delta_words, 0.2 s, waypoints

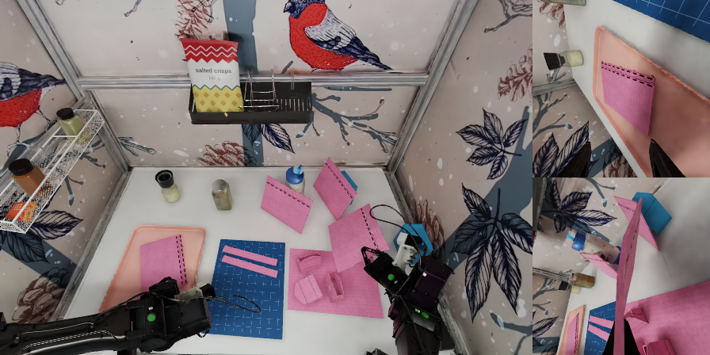R 259 698 354, -34 35 87, 64 77 -6, 2. L -274 749 273, -25 63 74, 18 78 -60, 55. Camera 875, -1 74 67, 100 2 0

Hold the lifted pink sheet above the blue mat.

R left 66 up 24 near 5 tipnear 2 ccw 2 tipleft 10 close 2 L right 57 up 34 away 34 tipaway 5 cw 20 tipright 10 open 1
